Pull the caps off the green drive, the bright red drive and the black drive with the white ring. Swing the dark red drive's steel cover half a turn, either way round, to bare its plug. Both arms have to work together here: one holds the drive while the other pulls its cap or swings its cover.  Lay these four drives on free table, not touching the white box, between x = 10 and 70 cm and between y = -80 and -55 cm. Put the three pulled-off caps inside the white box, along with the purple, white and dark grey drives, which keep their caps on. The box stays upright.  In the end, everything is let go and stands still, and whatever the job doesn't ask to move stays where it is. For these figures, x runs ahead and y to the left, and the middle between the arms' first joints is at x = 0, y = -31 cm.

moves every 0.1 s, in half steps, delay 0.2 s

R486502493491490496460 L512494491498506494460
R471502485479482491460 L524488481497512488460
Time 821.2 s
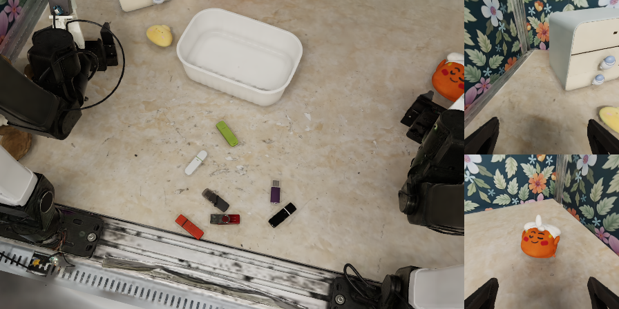C567 R601652344554530579582502443092 L427657390492525596600507507092

R438504467458458480463 L557470456491524473469
R410508449438438468483 L587454438487536458489
R382526434419414457492 L611450418476546446494
R365552419402400449500 L621466407461550444500
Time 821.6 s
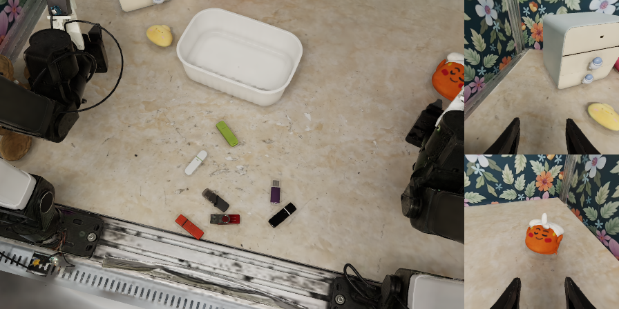C567 R598650342550532581586496449044 L430655387496526596600503503048

R357568411394390443500 L624488398443552447500
R355564403398382440500 L627490399435552449500
R357558394403376438500 L624482396429550450500
R364550389411374436500 L621476392426548453500
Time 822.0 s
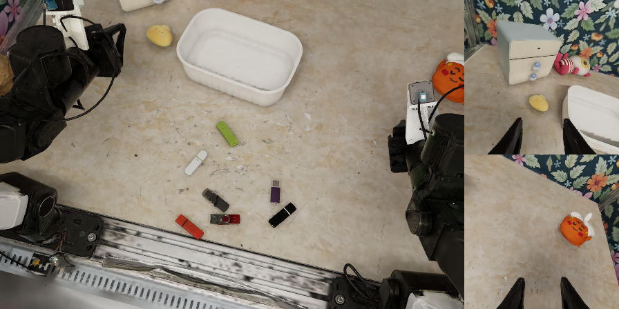C567 R578649334523550583593465495036 L449641375529527592594475478042

R370540387420370438500 L620470390423544456500
R378530387427368440500 L618460391423542458500
R384528387431368441500 L604460401427536467500
R387522391438366444500 L591464412431530474500
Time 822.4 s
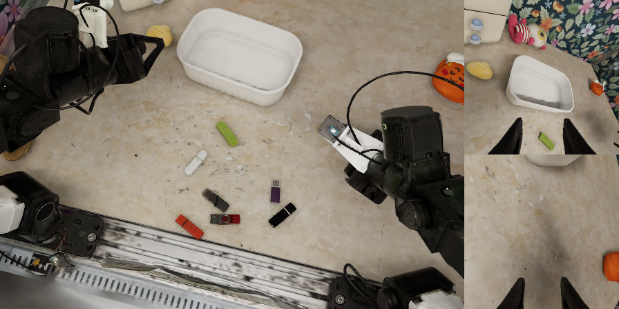C567 R549656318493581558551453572036 L472633357563542566574441467042

R395514397444372450500 L563472434446520483500
R403510403447378456500 L543476452460514488500
R426506420456400466500 L522484472475506492500
R448508433464420472500 L511486485486502493500
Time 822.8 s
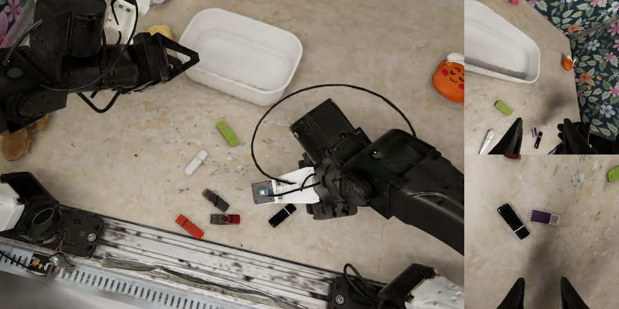C567 R529661301490597522479477595036 L486628344577549540561424477042

R482514453475450484500 L506484492495502495500
R500520467483472490500 L505482497
R507514480488486493500 L505482497
R510510481490492494500 L506480498
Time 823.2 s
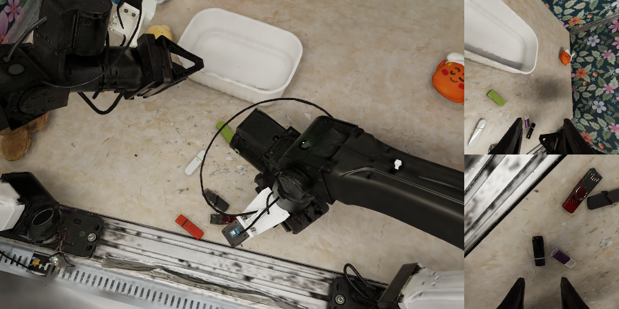C567 R520663294497600505443494582036 L487628342578551535559421482042

R510508481492494494500 L504482499
R510506481492496494500 L504484499
R510506481492496494500 L502492499
R510506483492496494500
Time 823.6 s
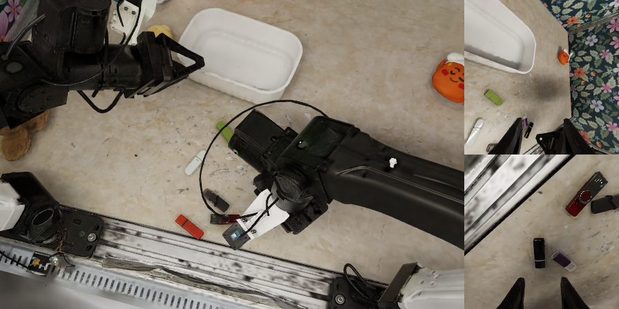C567 R520664293497600504440495580036 L488626342579550535558421482042

R512506482492496494500
R511506485493498496500
R508504490495498497500
R503500495
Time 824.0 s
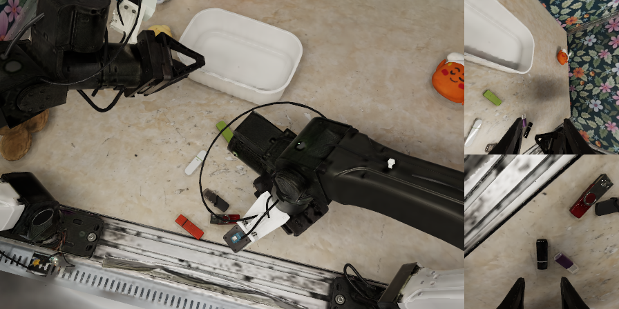C567 R520665292498600503439497579036 L488626341579550535558420482042

hold
hold
hold
hold
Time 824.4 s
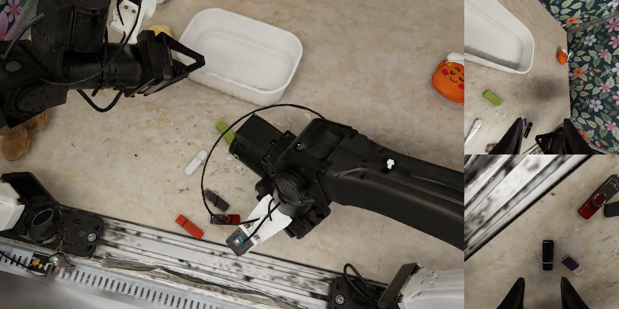C567 R521665291499600501439499579036 L488626341580550535558420482042

R495514505
R494530510
R493542512
R489544515
R490526517
R488512518505500505500
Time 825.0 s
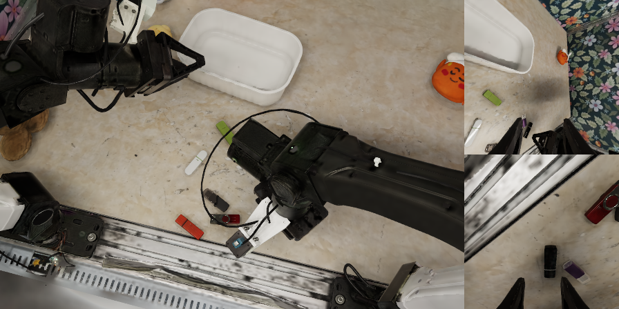C567 R521669291501600499438502579036 L488626341580550535558420482042

R491502513505500505500
R494500510
R498500509
R498500509
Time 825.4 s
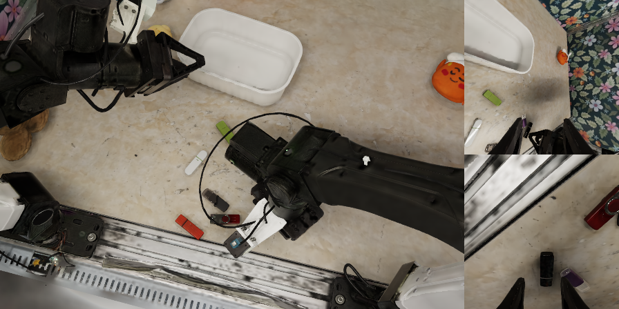C567 R520672292500600500438500578036 L488626341580550535558420482042

R498500507
R499500504
hold
hold
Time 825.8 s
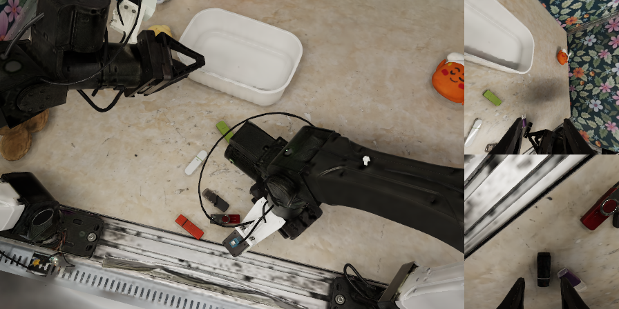C567 R520672292499600501437499578036 L488626341580550535558420482042

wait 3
R503508503
R503516503500502500500
R503526503
R499532504
R497534505
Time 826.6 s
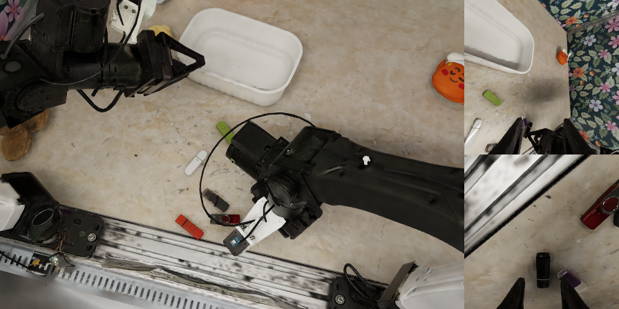C567 R520672293499600501438499578036 L488626341580550535558420482042

R495532505
R497526503500500500500
R500520500
R503516497498500499500
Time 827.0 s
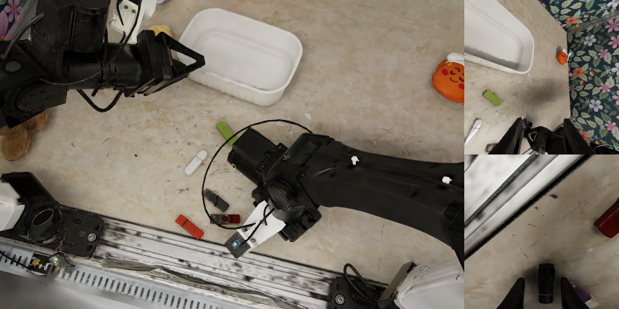C567 R521678292500600500438500579036 L488626341580550535558420482042

R507516494497500497500
R507514494497500495500
R508514492495500495500
R508514492495500495485
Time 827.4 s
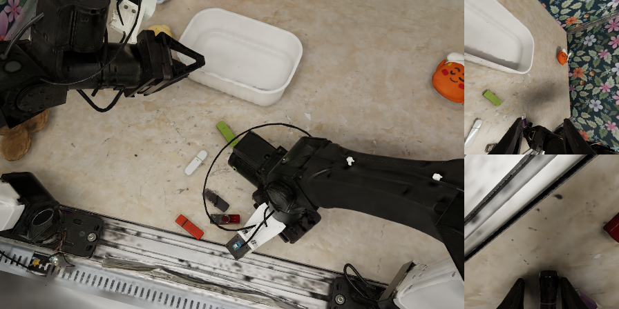C567 R521680292500600500438500579036 L488626341580550535558420482042

R508514492497500495485
R512514489494500493491
R512514489494500493500
R512514489494500493500
